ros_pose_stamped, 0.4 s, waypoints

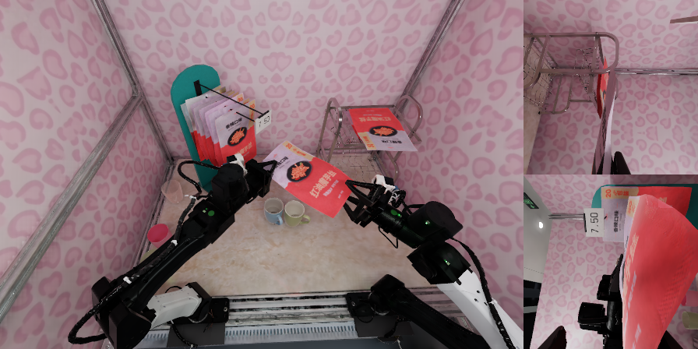R 192 -137 410, 66 75 12, 9 8 -99, 60. L 302 46 403, 76 -65 -6, 4 -3 100, 4. Camera -145 95 870, 66 -2 -75, -3 -100 0
right_pose: {position: {x: 0.1919, y: -0.1368, z: 0.4098}, orientation: {x: -0.624, y: 0.229, z: -0.270, w: 0.697}}
right_gripper: {position: 0.0599}
left_pose: {position: {x: 0.3024, y: 0.0463, z: 0.4032}, orientation: {x: 0.660, y: 0.304, z: 0.286, w: 0.625}}
left_gripper: {position: 0.0041}

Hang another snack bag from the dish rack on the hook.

right_pose: {position: {x: 0.1787, y: -0.1641, z: 0.3969}, orientation: {x: -0.630, y: 0.235, z: -0.257, w: 0.694}}
left_pose: {position: {x: 0.2842, y: 0.0651, z: 0.4191}, orientation: {x: 0.665, y: 0.264, z: 0.325, w: 0.619}}
left_gripper: {position: 0.0010}
